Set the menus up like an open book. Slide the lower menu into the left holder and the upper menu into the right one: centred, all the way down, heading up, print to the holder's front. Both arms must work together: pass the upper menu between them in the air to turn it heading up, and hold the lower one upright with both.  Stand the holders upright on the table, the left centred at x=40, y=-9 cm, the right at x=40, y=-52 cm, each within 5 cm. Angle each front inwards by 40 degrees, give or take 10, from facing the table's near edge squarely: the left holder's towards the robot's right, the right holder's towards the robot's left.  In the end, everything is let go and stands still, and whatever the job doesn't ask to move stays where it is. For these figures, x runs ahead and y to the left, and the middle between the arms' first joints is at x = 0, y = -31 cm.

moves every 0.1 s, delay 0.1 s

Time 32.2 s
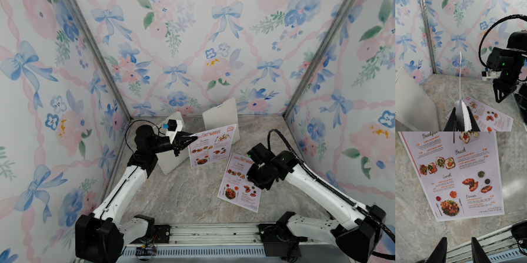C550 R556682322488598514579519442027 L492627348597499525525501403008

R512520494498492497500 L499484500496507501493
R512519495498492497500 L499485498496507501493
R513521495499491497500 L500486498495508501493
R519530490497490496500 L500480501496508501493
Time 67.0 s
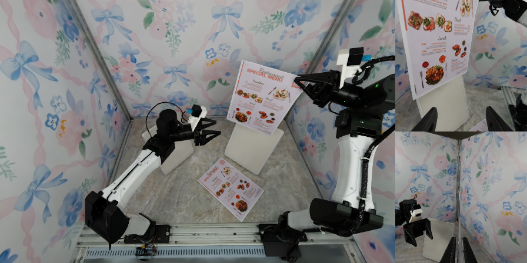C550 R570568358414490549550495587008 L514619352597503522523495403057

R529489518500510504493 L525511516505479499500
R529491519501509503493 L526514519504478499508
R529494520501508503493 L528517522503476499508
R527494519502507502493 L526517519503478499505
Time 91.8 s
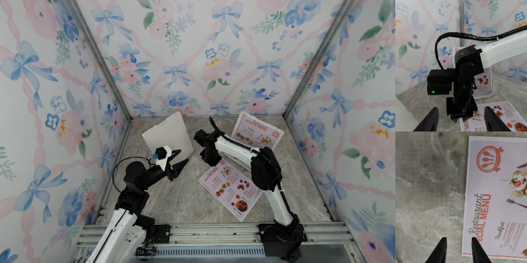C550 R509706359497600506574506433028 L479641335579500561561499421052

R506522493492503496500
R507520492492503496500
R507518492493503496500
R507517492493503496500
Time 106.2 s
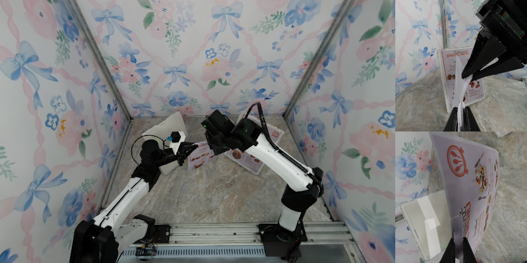C550 R507641352475579556534561428008 L492642348591503542543498410008

hold
hold
hold
hold
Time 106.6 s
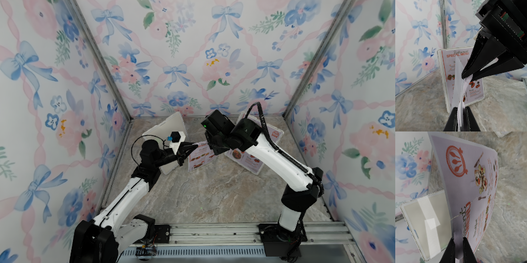C550 R507641352475579556534561428008 L492642348591502542543498410008

hold
hold
hold
R501501499499500499521
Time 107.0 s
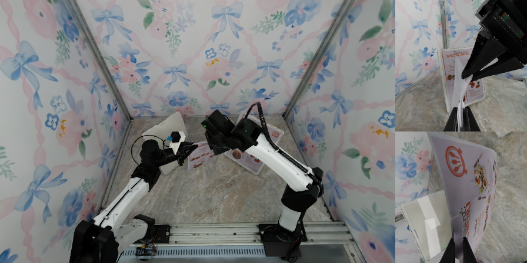C550 R507641352475579556534561428008 L492642348591502542543498410008

R501501499499500499521
R500500500500500500516
R498499501 L500504499
R498499501 L500504499
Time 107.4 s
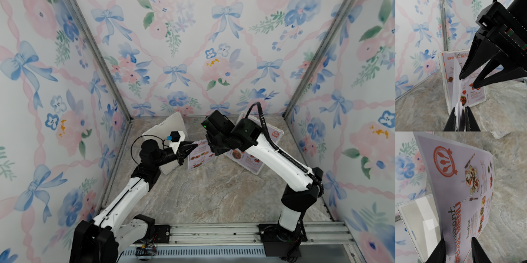C550 R508641351476580555535560428028 L492640348590501543543499410008

R498499501 L500504499
R498499501 L500504499
R498499501 L500504499
R499497500 L500504499
R500495498 L500504500
R503492492502498499500 L500505500
R506489486504497498500 L500504500
R510488477509494495500 L500504500
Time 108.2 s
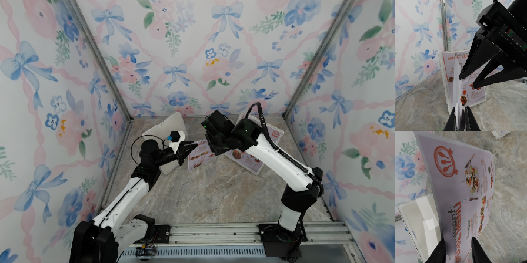C550 R507641351476580555535560428028 L492640348590501543543499410008

R515486470513491493500 L500504500
R514484473518489492500 L499500500
R514476483523490494500 L499499502497499500493
R509477495525490492500 L496487505497497500493
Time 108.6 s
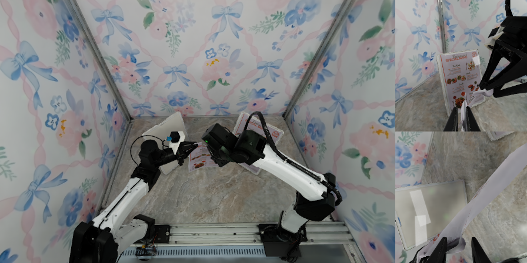C550 R509642340475578558548561437028 L492639346591499541541501409008

R504480501525490491500 L493480509496495500493
R498483507524490490508 L491470512496494500493
R494489509521489489508 L488464513497493500493
R492494508517490489500 L488464512498493500493
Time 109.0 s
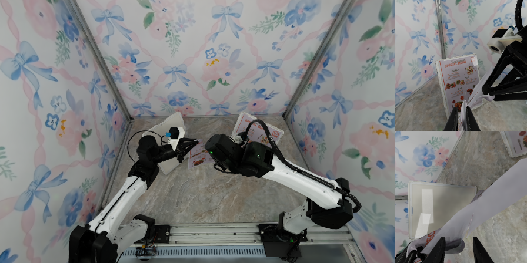C550 R509638340473564572556571458033 L492631346591500541541501409008

R490500506514490488500 L487460512499493499493
R490506503512489486500 L486456512500494498493
R490512502510488484500 L485449513502494497493
R493517499506489483500 L488455509504495497493
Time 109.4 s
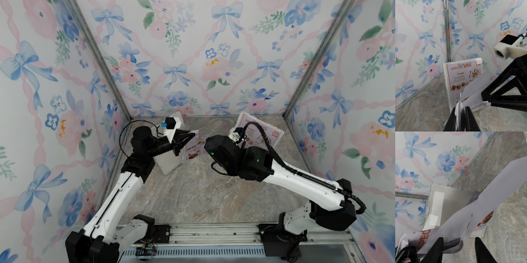C550 R506632344470549582558578475036 L489623350589503545545497411008

R492523497505489480508 L486451508506496496493
R491530496505488477507 L482446508507496496493
R489534496506487475500 L479439510507495495493
R492537494503488475500 L484445505508496495493
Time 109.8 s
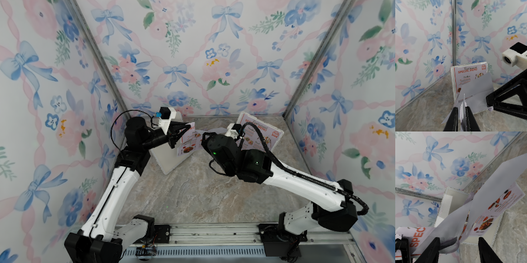C550 R503627347467537587557581487043 L485615353587505549549496413008

R492543494502487471500 L481442505510496495493
R491550493502487468500 L476439507511494495493
R489555494503487465500 L472433511512493495493
R492559493500488464500 L475439509513493495493
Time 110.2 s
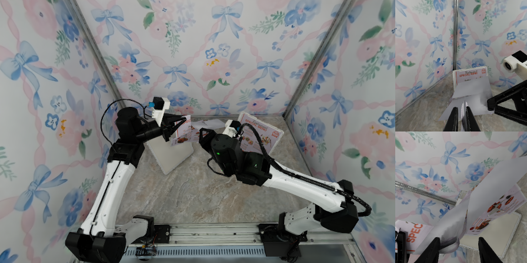C550 R501622348463526589555583499043 L481607354587505549549493413008

R492564493500488461507 L472436512515490495493
R496572492496490459507 L475446511515490495493
R498576491493491460500 L478452511515489496493
R499580490490492459500 L481460511515488496493
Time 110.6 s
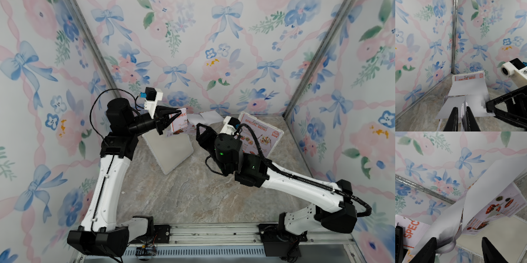C550 R498616350460513591553584512051 L478599355588504546547491412008

R500582490489493459500 L482461512515488497493
R501582490488493460500 L483462512515488497493
R500583490488494460500 L483462512515488497493
R501584490487494459500 L484465511515488497493
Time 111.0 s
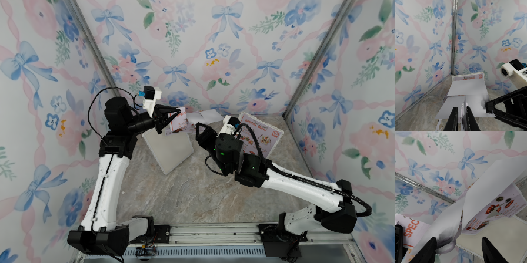C550 R498615350459511590553583514051 L477598355589503546546491412008

R501586490487494458500 L484468512515488497493
R502588491487494458500 L484468512515488498493
R502589491487494457500 L485468512515488498493
R502588491487494458500 L485468512515488498493
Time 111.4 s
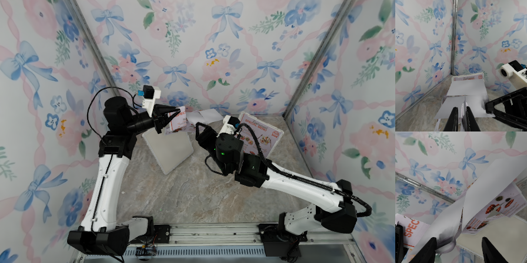C550 R497615350458511590553584514051 L477597355589503546546490412008

R502586491487495458500 L485468512515488498493
R502587491487495458500 L485468512515488498493
R500500500500500500500 L500500500500500500493
R500500500
R500505500499500497500 L499499502
R501513500497501493500 L499499502
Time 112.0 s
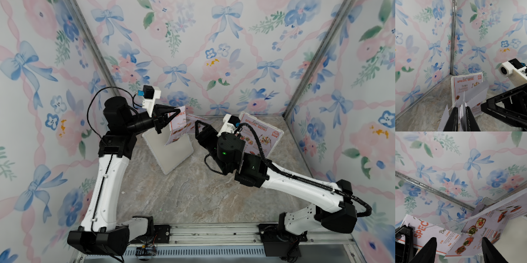C550 R496612349457507590548586517051 L477597354589503546546490412008

R502502500 L500509503496500500493
R504492500 L500519507492500501493
R505487500502501503500 L500523509490500501493
R505486501502501504500 L500523508490500501493
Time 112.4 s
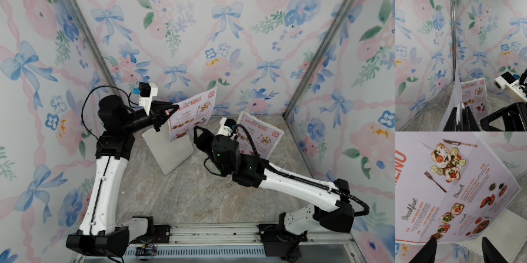C550 R496619349457516589557581513051 L476591353588498547547498412008

R505486501502501504500 L501521508491500501493
R505486501502501504500 L501518507493500501493
R505487501502501504500 L500512505495500500493
R505487500502501504500 L500506501
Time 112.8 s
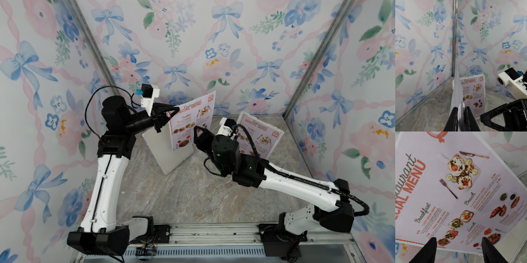C550 R496619349457516589557581513051 L476595355588502547547491412008

R504488500502501503500
R504489500502501503500 L500498498
R504491500 L500497498
R503495500 L500497498
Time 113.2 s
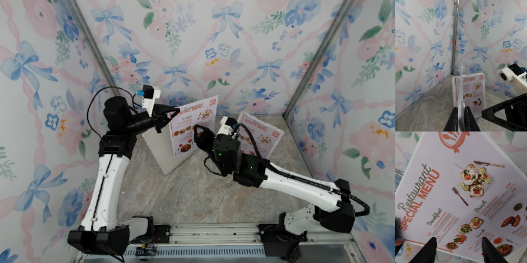C550 R496617349457513589554583514051 L476597355588503547547490412008

L500497498
L500497498
R500503501 L500497498
R500503501 L500497498
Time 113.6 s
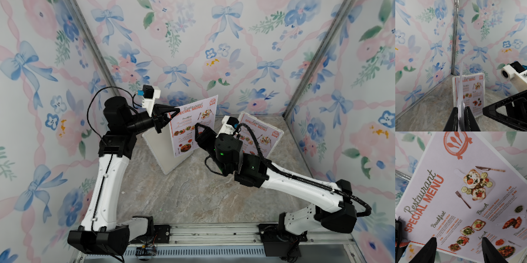C550 R497615349457512590554583515051 L476597355588503547547490412008

R499503500 L500497498
R498504500501499498500 L498494500502499500493
R498506501502499496500 L495491502
R496511502505497492500 L489482506503497499493
R493518502507495488500 L485473509505495499493
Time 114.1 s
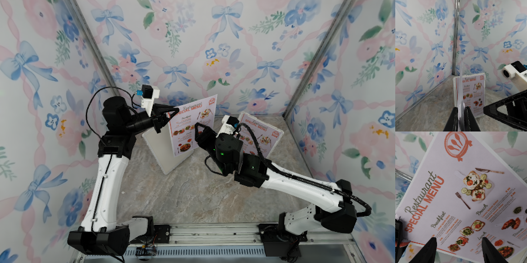C550 R497615349457511590555582516051 L475596355587502548548491413008

R491524502509493485507 L481466513505494498493
R490523503511492484507 L479464515504494498493
R491517502511492487505 L481469515503495498493
R492513502511492488505 L480472514502495498493
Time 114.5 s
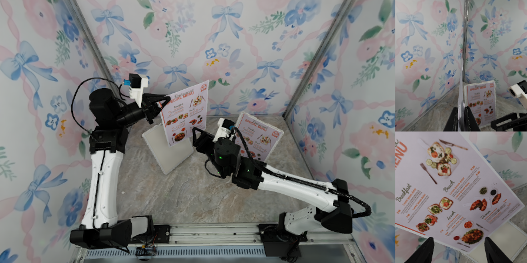C550 R495621350456510589564573524057 L469587359584498555555496416008

R492511501511492488500 L478474513502495497493
R492513501511492488500 L476472514502495497493
R491515501511491487500 L472473513502495497493
R490517501512491486500 L469474512503496498493
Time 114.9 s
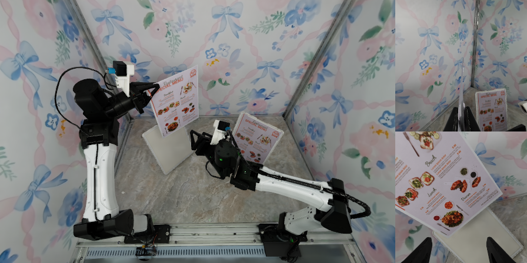C550 R493625351451507587570562534061 L461577363578493562562498421008

R490516501511491487500 L472479509502497498493
R488517501511491486508 L470484507502498498493
R486519503512491485508 L467487506502499498493
R486520503510491486505 L470489505502499498493
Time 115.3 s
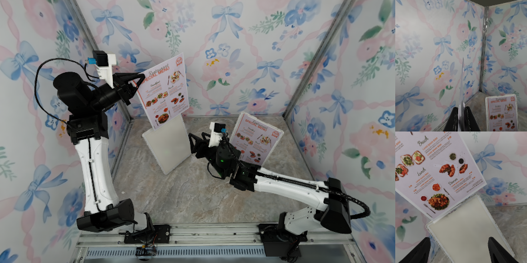C550 R492628352446503584575547547067 L448569366573489567568500426008

R479526507511491484507 L469492505502500499493
R473529510511490482507 L469495504502501499493
R476527509508491485500 L478497502
R474524510509491485509 L482501504
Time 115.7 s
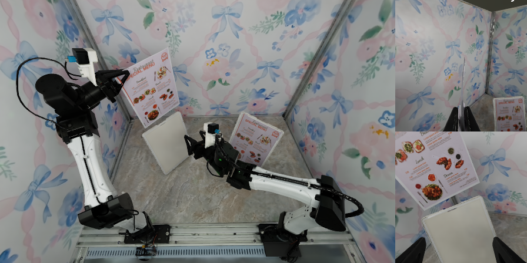C550 R488631354441501581577530556076 L436567368570486570571501430008

R474516509509491487508 L486505506500502500493
R472512511510492488500 L484507508
R478509508507493491500 L486508509
R482508506506494492506 L490508509497501498493
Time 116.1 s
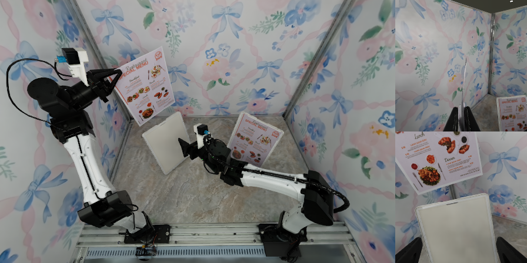C550 R482636357437503577577515562084 L432566367570485570571504430008

R484507506505494494506 L494509509497502498493
R483507507505495494500 L493509509497501498493
R484510507504495494500 L493509510497501498493
R485512506503495494500 L492510510497501498493
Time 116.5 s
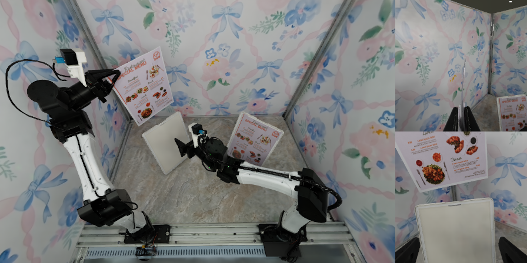C550 R479636359435502576576507565089 L431567367571484569570504429008

R488510505502496496500 L493510510497501498493
R488509505502496496500 L493510510496500498493
R487510505502496496500 L494509510496500498493
R488510505502496496500 L494509510496500498493
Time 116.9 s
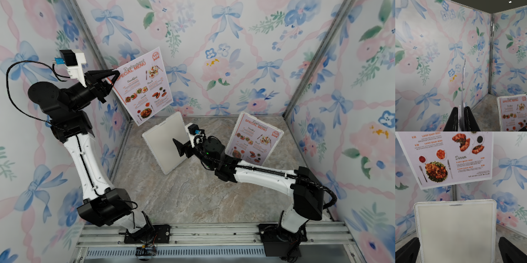C550 R476637360433503574574501567089 L430567368571484569570505429008

R490510504501497497500 L494509510496500498493
R492510503500497498500 L494509510496500498493
R493508503 L494509510496500498493
R493508503 L494509510496500498493
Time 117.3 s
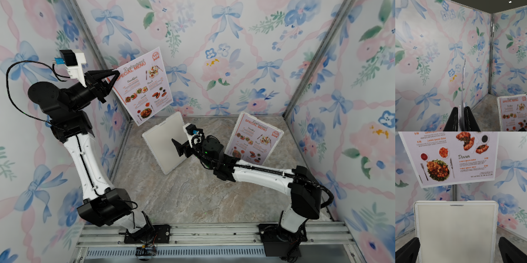C550 R475637360432503573573497568089 L430567368571484569570505429008

R494508503 L495508509496500498493
R495508502 L496506506
R497505501 L499503502
R498501500
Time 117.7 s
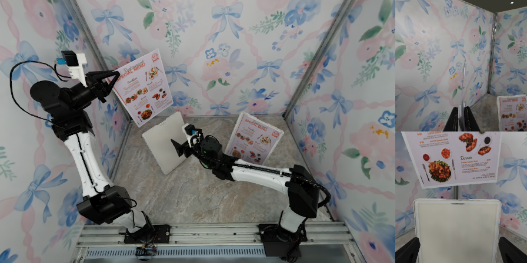C550 R473639361431504572572497569089 L428570370570485569570500429008

hold
hold
hold
hold
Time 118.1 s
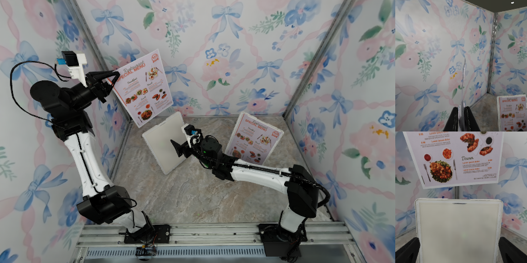C550 R473639361430504572572497570089 L428570371570485570570500429008

hold
hold
hold
hold
hold
hold
L501499499
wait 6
L503500498
L505500497
L509502494
L513503493
L516504493
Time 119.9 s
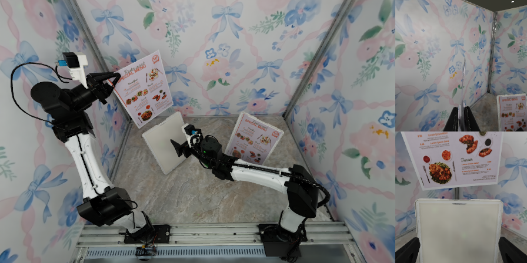C550 R473639361430504572572497570089 L429570370570486570570501429008

L515503494
L509504498
L504505501
L502504503500497498493
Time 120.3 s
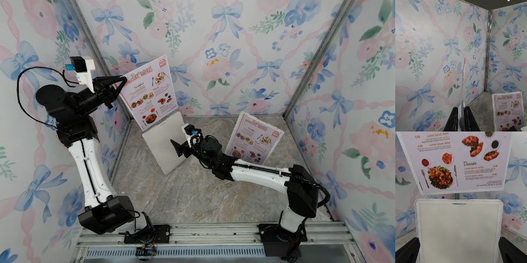C550 R473639361430504572572497570089 L435572366572486568569502427008

L502502502500498498493
L503500500
L504498498
L505498497
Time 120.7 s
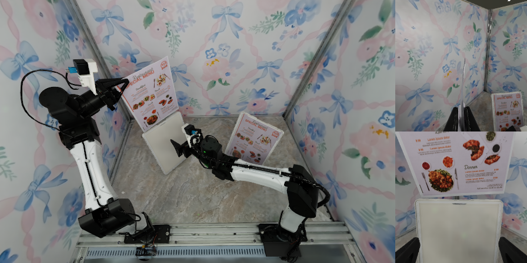C550 R473639361430504572572497570089 L436573365572486568569502428008

L505499497
L503499499500497498493
L501499501499497498493
L499499503499497498493
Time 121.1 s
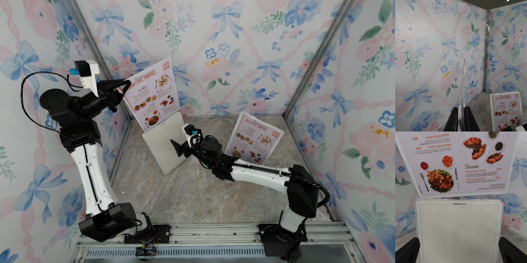C550 R473639361430504572572497570089 L438573363572486568569503428008

L498500505
L498500505
L499499504
L499499504
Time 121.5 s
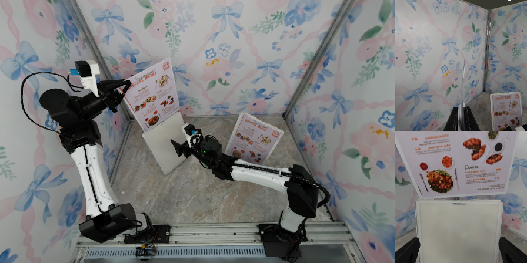C550 R473639361430504572572497570089 L438573363571486569569502428008

L499499503
L498499502
hold
hold
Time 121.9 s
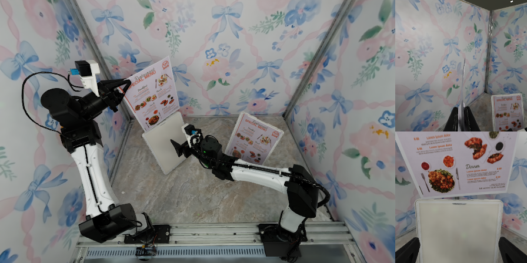C550 R473639361430504572572497570089 L438573363570485570571501429008

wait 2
L500501501
L499502501
L494503506498501498493
L489505510496501497493
L480507519494501494493
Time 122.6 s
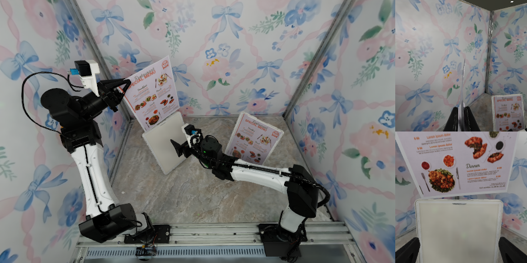C550 R473639361430504572572497570089 L438573364570485570571500429008

L474508524491502492493
L472507525491503492493
L477503519492504493493
L485500511495504495493
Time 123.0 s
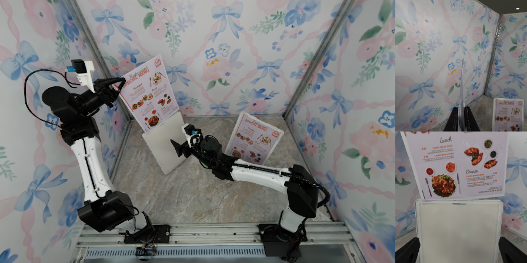C550 R473639361430504572572497570089 L429577373568485572571487431008

L490498506496505496493
L492498504496505497493
L492499504496504498493
L492502505496504498493
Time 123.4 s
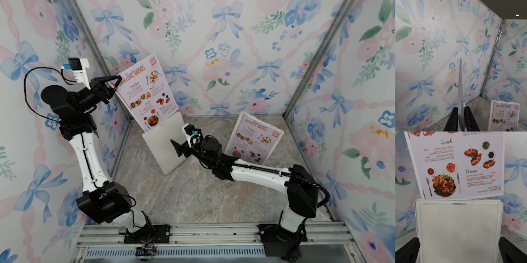C550 R473639361430504572572497570089 L425577377568485571568479430008

L493503504497504498493
L494502503498503499493
L494502503498503499493
L494501503498503499493
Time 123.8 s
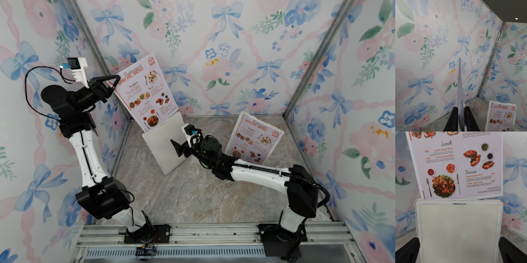C550 R473639361430504572572497570089 L423578379569485571567475430008

L494501503498503500493
L495501502498503500493
L497501500
L499501498
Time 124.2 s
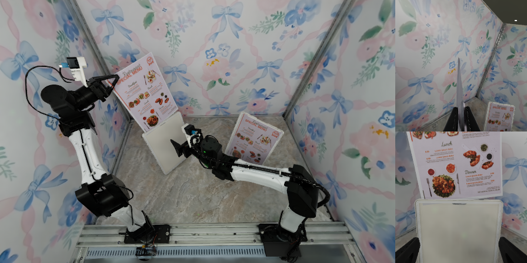C550 R473639361430504572572497570089 L421579380569485570565472430008

L499500498
L499501498
L499501498
hold
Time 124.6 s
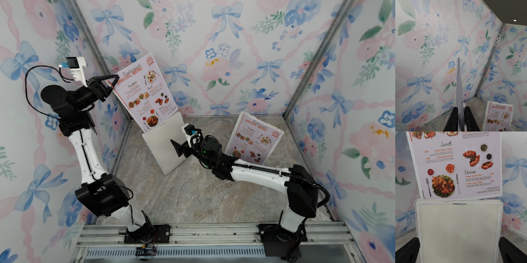C550 R473639361430504572572497570089 L421579380570485570565472429008

hold
hold
hold
hold
